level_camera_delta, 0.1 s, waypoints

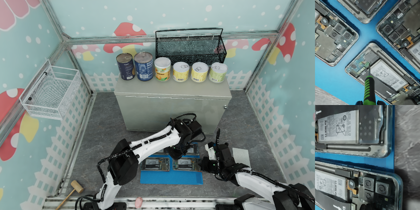R 195 884 304, -54 76 36, 80 59 -4, 0. L 79 805 322, 0 100 0, 78 0 63, 12. Camera 908, -2 78 62, 100 3 0

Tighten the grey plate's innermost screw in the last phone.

R501502498499499499500 L503505500501500499488
